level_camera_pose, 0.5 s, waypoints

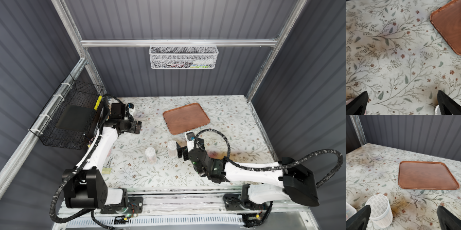R 65 686 379, -33 30 90, 93 -3 35, 92. L -232 690 482, 9 81 57, 98 3 -20, 92. Camera 876, 0 78 63, 100 0 0
R516671345467530590593497535092 L442673371509581557598503480092

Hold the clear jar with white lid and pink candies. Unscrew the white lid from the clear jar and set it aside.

R486672328466525591593498536091 L456670352503599511598499479091
